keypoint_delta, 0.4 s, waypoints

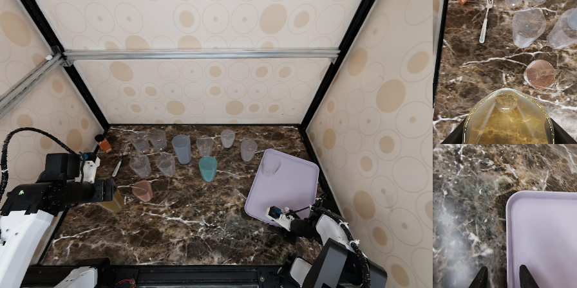R 218 758 234, -62 71 33, 42 -6 91, 35. L -382 592 293, -4 87 50, 100 0 8, 83. Camera 798, 0 77 64, 100 -1 0

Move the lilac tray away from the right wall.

R503520504507504511504500502 L500500499495499500505499501
